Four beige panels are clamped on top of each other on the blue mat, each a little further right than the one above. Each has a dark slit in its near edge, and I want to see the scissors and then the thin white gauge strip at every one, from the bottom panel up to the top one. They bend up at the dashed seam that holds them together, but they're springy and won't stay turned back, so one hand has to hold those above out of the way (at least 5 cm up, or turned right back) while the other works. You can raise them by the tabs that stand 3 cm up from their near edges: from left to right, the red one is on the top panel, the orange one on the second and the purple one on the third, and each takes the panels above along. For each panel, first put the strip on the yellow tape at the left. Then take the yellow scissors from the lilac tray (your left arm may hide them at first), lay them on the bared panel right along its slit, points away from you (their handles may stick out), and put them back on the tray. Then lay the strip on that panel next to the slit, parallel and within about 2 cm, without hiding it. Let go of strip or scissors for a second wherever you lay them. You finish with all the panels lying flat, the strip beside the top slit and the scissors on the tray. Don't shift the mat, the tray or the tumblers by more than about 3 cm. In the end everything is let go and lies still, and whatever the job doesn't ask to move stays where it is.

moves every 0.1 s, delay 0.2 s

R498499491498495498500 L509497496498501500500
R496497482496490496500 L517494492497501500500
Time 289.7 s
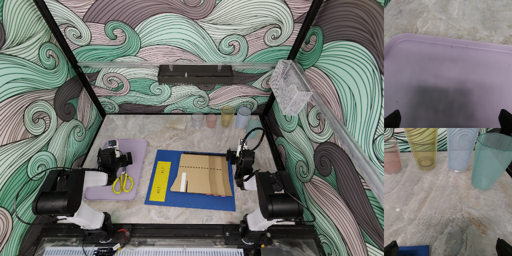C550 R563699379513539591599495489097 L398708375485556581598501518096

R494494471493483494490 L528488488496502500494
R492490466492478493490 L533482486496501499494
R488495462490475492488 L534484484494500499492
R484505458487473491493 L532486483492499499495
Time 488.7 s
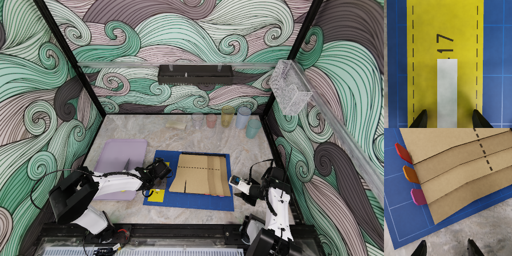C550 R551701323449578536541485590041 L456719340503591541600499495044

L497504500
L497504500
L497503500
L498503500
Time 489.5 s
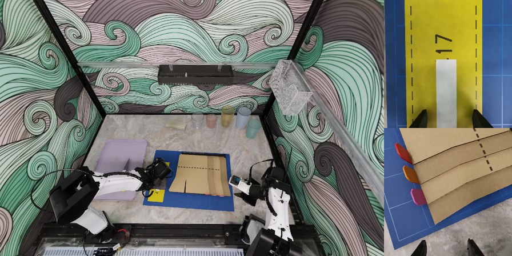C550 R551701323449578536541485590041 L456719340503591541600500494036

L499503499499501500493
L500503498499501499492
L501504498498501499495
L500504498
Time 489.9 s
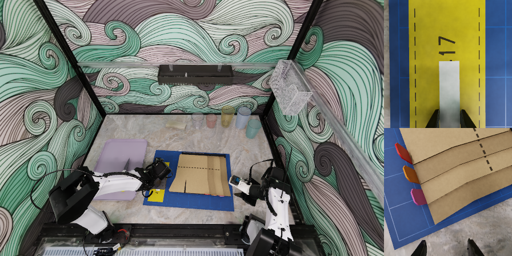C550 R551701323449578536541485590041 L455719341502591542600500494019

L500504498
L500504498498500499506
L501504498
L501504498
L501504498
L501503498
L501503498
L501493498
L501483498
L503469498498500499504
L506457498
L516455499
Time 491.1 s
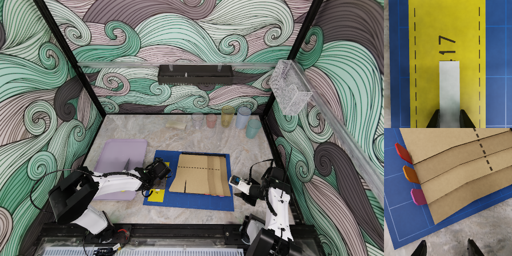C550 R551701323449578536541485590041 L455718340502592540600501494019

L522461496
L530476492
L535485491
L538493492499498502500
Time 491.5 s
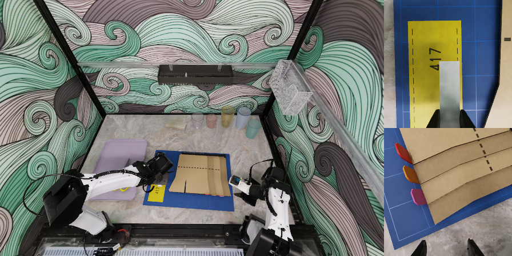C550 R551701323449578536541485590041 L461707341505591541600498492019

L539495494500496502500
L539495496501496501500
L537495498502496501500
L525495498502496501500
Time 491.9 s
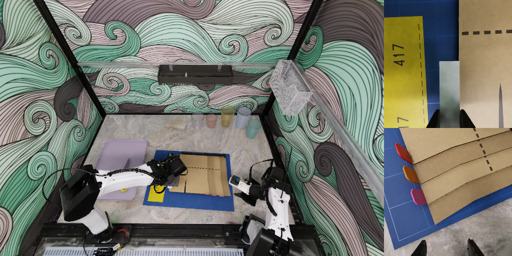C550 R551701323449578536541485590041 L476707339505592539600499490019

L518500498502496501500
L512503499502496501500
L512505500502497501500
L510505501502497500500
